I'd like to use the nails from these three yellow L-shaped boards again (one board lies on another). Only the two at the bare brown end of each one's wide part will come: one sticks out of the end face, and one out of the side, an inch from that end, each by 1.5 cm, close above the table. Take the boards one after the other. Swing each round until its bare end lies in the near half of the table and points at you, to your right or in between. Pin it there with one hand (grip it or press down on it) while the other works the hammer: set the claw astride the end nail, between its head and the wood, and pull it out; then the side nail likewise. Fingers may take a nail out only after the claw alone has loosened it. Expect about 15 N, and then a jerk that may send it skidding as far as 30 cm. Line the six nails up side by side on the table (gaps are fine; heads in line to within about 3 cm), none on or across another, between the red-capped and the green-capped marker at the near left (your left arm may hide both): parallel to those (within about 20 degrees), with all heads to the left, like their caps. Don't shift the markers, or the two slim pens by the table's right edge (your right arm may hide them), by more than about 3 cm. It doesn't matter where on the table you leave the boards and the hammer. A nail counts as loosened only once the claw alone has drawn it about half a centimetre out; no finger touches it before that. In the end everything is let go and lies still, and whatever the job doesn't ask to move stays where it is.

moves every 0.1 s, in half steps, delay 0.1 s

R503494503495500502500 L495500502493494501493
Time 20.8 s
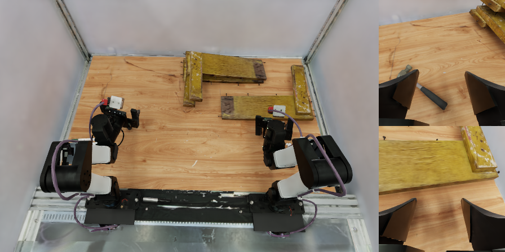C562 R589722373533534588594477474086 L432708384524516596597503475087

R508488506489500504500 L491500505484488502493
R518472519481500509500 L478498510465474504488
R528452536475500513500 L470490519451462507493
R534450546464500517500 L461502520432452505488
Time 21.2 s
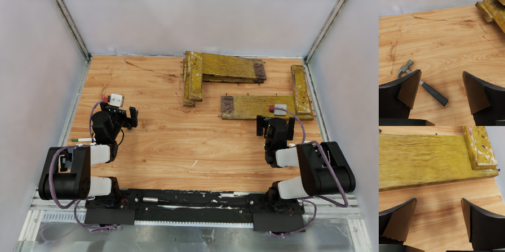C562 R591719375533540586594477474086 L431706386516526595598503482074

R536468538452498520500 L451532507414444501493
R536490527442496522500 L443564490401438496488
R537504521437496523500 L443580477395436491493
R536512518437494523500 L446580469395436484488
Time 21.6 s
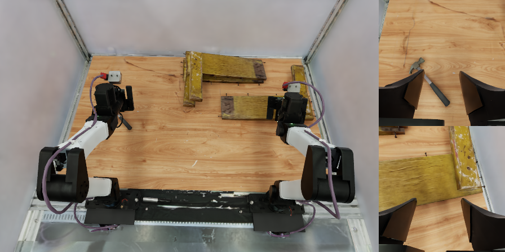C562 R600710385532557576595480475086 L425704393495558582600501506060

R536510518437494523500 L450568465400436480493
R538504519440494522500 L453556464407436474488
R541498520443494521500 L452548459409434468493
R541498520443494521500 L460544456411434463489
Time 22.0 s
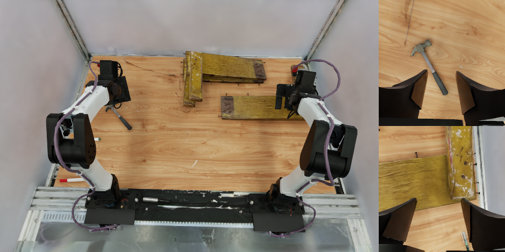C562 R608710393525577558597484480086 L419711396485587547594498534047

R541502516441496520500 L472540455414436457493
R540506513441496520500 L487542450424444455495
R540510509439496519500 L497542448434452457500
R537516501441496520500 L509544445449466467500
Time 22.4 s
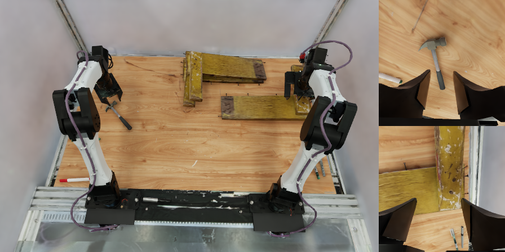C562 R617709402519590538598486484086 L412718397493599512581499559041

R534520498441498520500 L516542455465478476500
R520520480449498517500 L518530464479486484500
R507518468456498515500 L515522476487492490500
R492508453466498513500 L513516480490494493500
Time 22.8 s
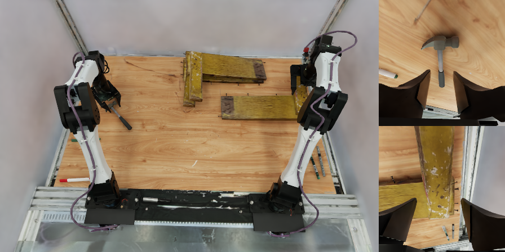C562 R624714408514597519598489486086 L412722394500600501575499566041

R492494459476498509500 L512514477489496495500
R491488465486498507500 L509512480491496496500
R495488476491498505500 L507510484491496496500
R497492483494500504500 L507510484491496496500
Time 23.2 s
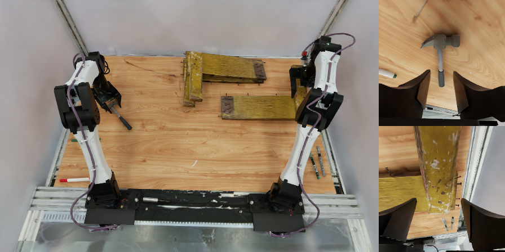C562 R623714405511599511599491488086 L413723393501600500575499566041

R499492487 L509508484493496497500
R500492491 L506508485493496497500
R501496498 L506506487493496497500
L504502491
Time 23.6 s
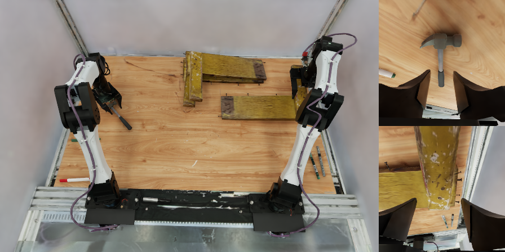C562 R623713403510599510599491488086 L413724392502600499574499567041

L503500493
R498506499 L500498496
hold
hold
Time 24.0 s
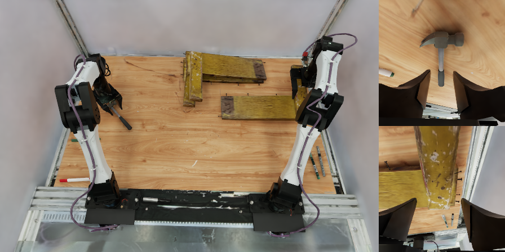C562 R623713403509599509599492488086 L414724391503600497574500568041

hold
hold
L499498502
R500498504 L499498502
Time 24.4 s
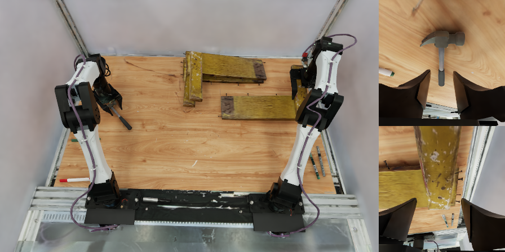C562 R623714402509599508599492488086 L414724391503600496574500568041

R502494505
R501494507
R501494507
R500494504
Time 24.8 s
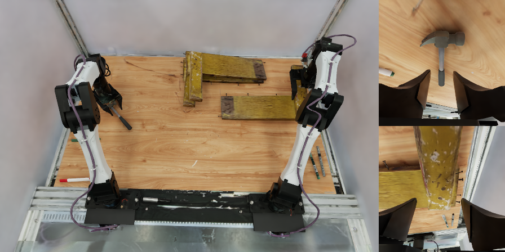C562 R623714403509599508599492488086 L414724391503600496574500568041

R500494504
R500494504
R501494503
R501494503
R501500503
R501506503
R502510501
R501516498
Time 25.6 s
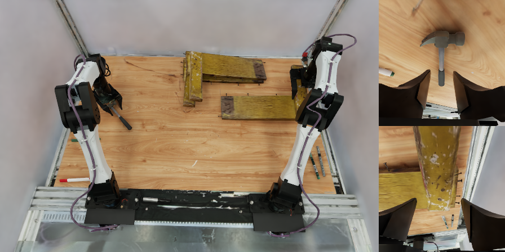C562 R623714404510599510599492488086 L414724391503600496574500568041

R498520495
R498516495
R500512496
R501508498
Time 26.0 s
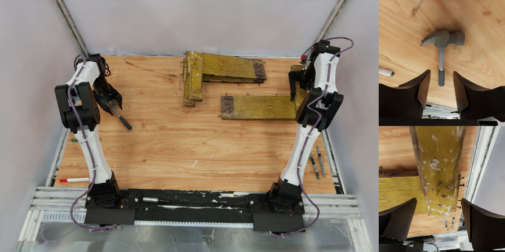C562 R623718403509599508599492488086 L414724391503600496574500568041

R501504498
R499502497
R499500497
R499498497
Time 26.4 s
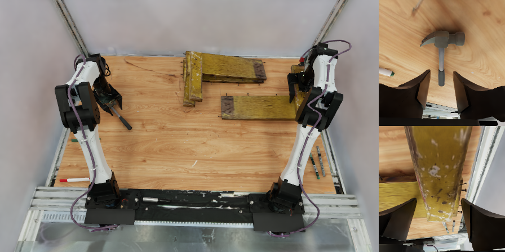C562 R623722403509599507599492488086 L414724391503600496574500568041

R501496498
R501498498
R501502498
R499508497
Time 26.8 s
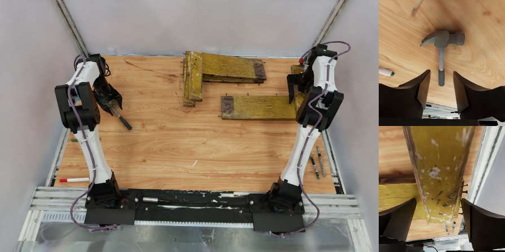C562 R623723403509599508599492488086 L414724391503600496574500568041

R499514497
R501518498
R500500500
hold
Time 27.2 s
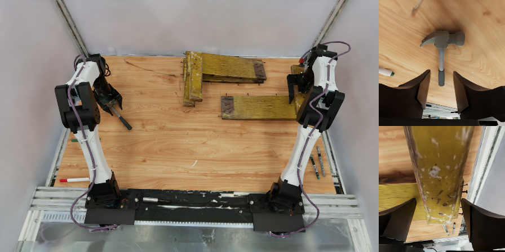C562 R623723403509599510599492488086 L414724391503600496574500568041

hold
hold
R501502498500500500460
R501502498500500500460
R499502497500500500460
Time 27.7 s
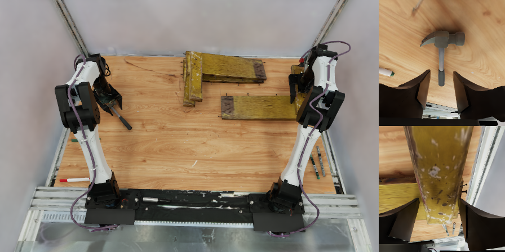C562 R623722403510599510599491488057 L414724391503600496574500568041

R496502498499500502460
R497502497499500502460
R499502497499500502460
hold
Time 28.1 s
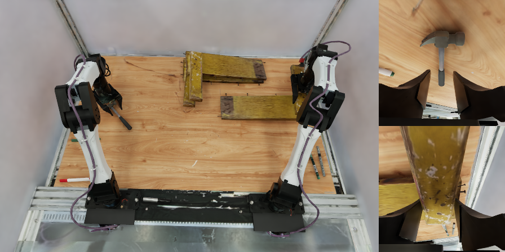C562 R623722403510599510599492488058 L414724391503600497574500568041

hold
R496502498
R496502498
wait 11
L499504502
L499510502
L499514502
L499520502500502500500
L497524501
L498528499
L500532496
L501536494
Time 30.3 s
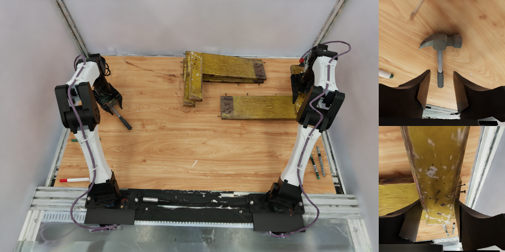C562 R623722403510599510599492488058 L414725392503600498574499568041

L501538494
L501540494
L501542494
L501542492
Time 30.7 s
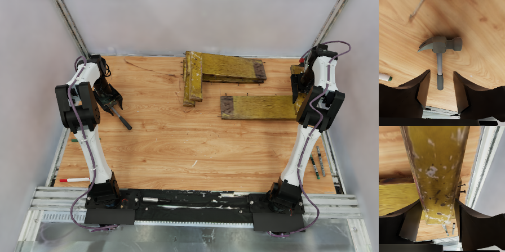C562 R623722403510599510599492488058 L413727393502600500574499568041

L500546489494502499500
L500548489494502499500
L500548489494502499500
L501548492494502499500
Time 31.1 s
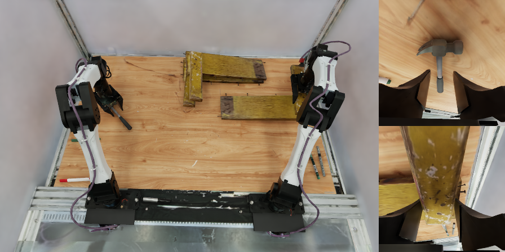C562 R623722403510599510599492488058 L414729392502600500574498568041

L501550492494502499500
L501550492492502499500
L500554489492502499500
L501556487490502498500
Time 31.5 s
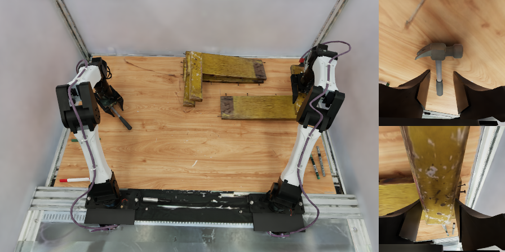C562 R623722403510599510599492488058 L413731393502600501574498568041

L501554487492502499500
L501554487492502499500
L500500500500500500500
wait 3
L500502500500500500460
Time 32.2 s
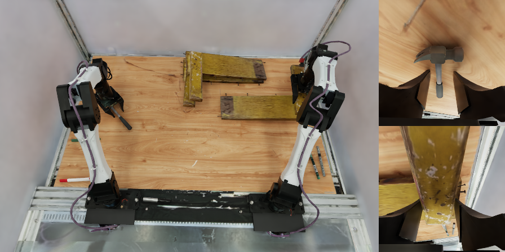C562 R623722403510599510599492488058 L413731393502600501574498568041

L500502500500500500460
L500502500500500500475
L500502500500500500491
L500502500500500500491
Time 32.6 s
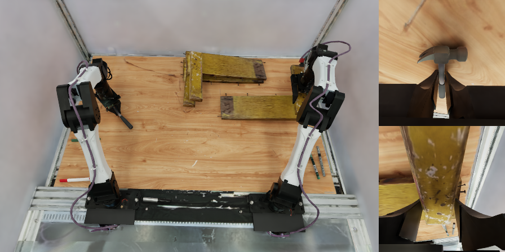C562 R623722403510599510599492488058 L413731393502600501574498568010

L500502500500500500491
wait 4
R499496497 L501498498
R499490497499502497490 L501492498
R498476499 L502480495
R500462500500502496490 L503468493
R504456500501504494490 L505456489
R506450501501504492490 L505442489
R508454508504504491490 L504440491
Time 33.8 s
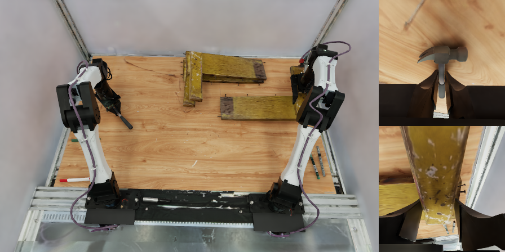C562 R623721402509599507599492488058 L414730392502600499574499568010

R510458511506504492490 L502442495
R510462513507504490490 L503452499
R510466511506504492490 L502462501
R510468511506504492490 L502468501
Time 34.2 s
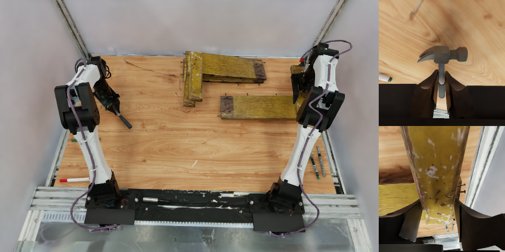C562 R623720402509599507599492488058 L414727391502600500574499568010

R510468511506504492490 L501468503
R510470511507502490490 L501468503
R509476509504502491490 L500468504
R505484504502500495490 L500472504
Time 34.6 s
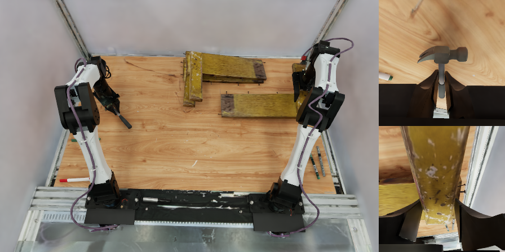C562 R624718403511599508599490486058 L414726391502600499574499568010

R502486505 L501478503
R500494504 L502492501
hold
L501508498
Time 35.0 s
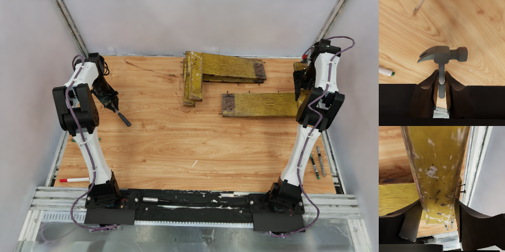C562 R624716403513599509598489486058 L414722391502600502574497568010

L502508501
L502508501
L502508501
L502508501
L502506501
L500506500
L500506500
L500506500
L501506498
L501506498
L501506498
L501506498
L501506498
L501506498
R496498500501490503490 L501506498
R493496501500478504490 L501506498
R486492496499468506490 L501504498
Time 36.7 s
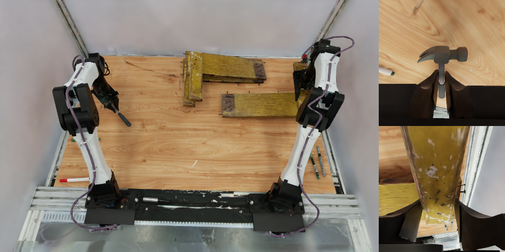C562 R624716403512599509599489489058 L414723391502600501574498568010

R480488491499462508490
R478484490501454507490
R478474495505448504490
R478462499510442502490
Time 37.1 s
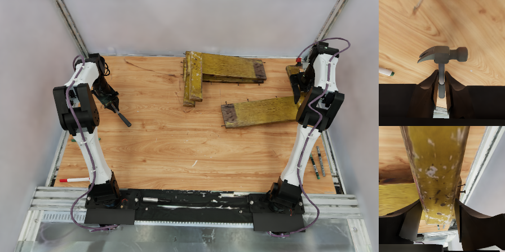C562 R622719401507600506599492508058 L414723391502600501574498568010

R479456504513438499490
R476462500511436500490
R473472497508434501490
R469482495504434502490
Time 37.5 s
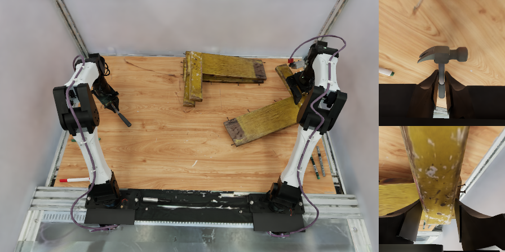C562 R620714400505599512593491535058 L414723391502600501574498568010

R468490494503434503490
R462490496501434503490
R459490499503434503490
R454488499503434503490
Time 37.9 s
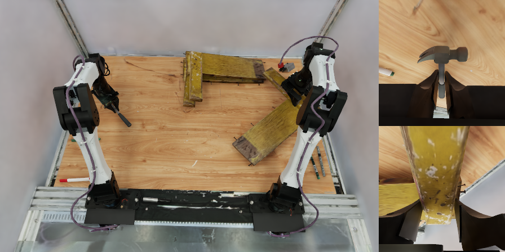C562 R615715400500599512578493562058 L414723391502600501574498568010

R452488500501436503490
R448488499501436503490
R444490499499438502490
R435492493497438501490
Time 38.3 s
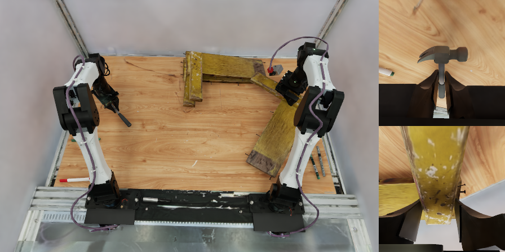C562 R607714402494599512556493583058 L414723391502600501574498568010

R432492492497438501490
R426496489495438502490
R422498487495440502490
R419504486494442499490
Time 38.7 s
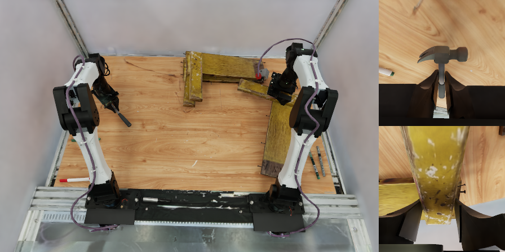C562 R595714404489599510529493596058 L414723391502600501574498568010

R413508479490442498490
R406510476492442499490
R399508475493442497490
R394508462493444497490
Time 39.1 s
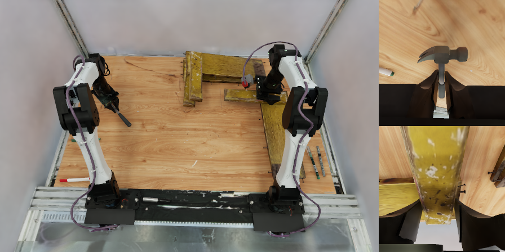C562 R579717403486599505499495600058 L414723391502600501574498568010

R393504455495444496490
R390498442497444497490
R390494432498446495490
R394492422498446495490
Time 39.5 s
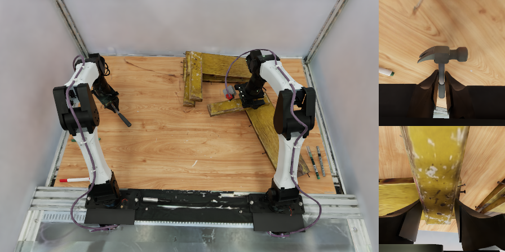C562 R559718396485599499470496595058 L414723391502600501574498568010

R396494414496448494490
R403498407497448492490
R409502400495450491490
R415504395495448491490
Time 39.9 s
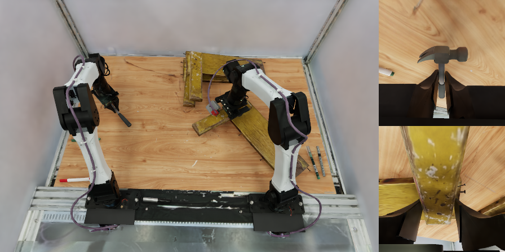C562 R539717383485599495443496582058 L414723391502600501574498568010

R420504394496448489490 L501500498
R422504395494446489490 L502494486500508500491
R424504396494446489490 L506490472498516499491
R426504401491446485490 L511478450498530499491
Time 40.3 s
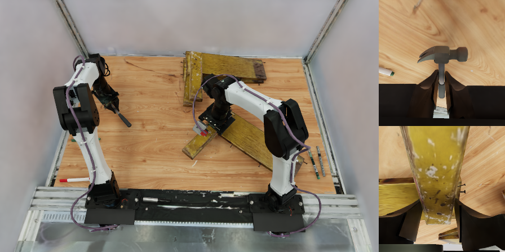C562 R521717368487599490422496562058 L414724389503600498574499567010

R432506402488446482490 L514458438504542500491
R433502420488450477490 L515438432509552500491
R430500441487456475490 L515428432513556499491
R414508486492466479490 L515432432511560500491
